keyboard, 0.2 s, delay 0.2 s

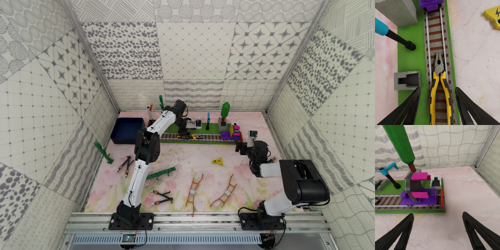R 341 781 529, -2 39 92, 100 5 0, 92. L 20 803 617, 52 85 8, -11 16 -98, 64. Camera 878, 0 76 64, 100 0 0

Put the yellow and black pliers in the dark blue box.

-
